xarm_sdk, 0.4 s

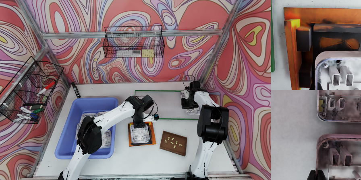R 454 -382 62, 32 -2 -95, -4 -100 0, 2. L 307 -56 89, 6 -9 -99, -99 -9 -5, 2. Camera -100 -44 873, 66 1 -75, -1 -100 -3
right.set_servo_cartesian([454.0, -382.0, 62.0, 179.9, -18.4, -2.5])
right.set_gripper_position(19)
left.set_servo_cartesian([307.3, -56.0, 89.1, -177.1, -5.4, -84.9])
left.set_gripper_position(18)

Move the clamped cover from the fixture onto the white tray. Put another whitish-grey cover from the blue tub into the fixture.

right.set_servo_cartesian([455.9, -383.3, 60.9, 179.5, -18.5, -2.5])
right.set_gripper_position(0)
left.set_servo_cartesian([301.2, -62.9, 92.0, -179.1, -7.3, -86.5])
left.set_gripper_position(0)
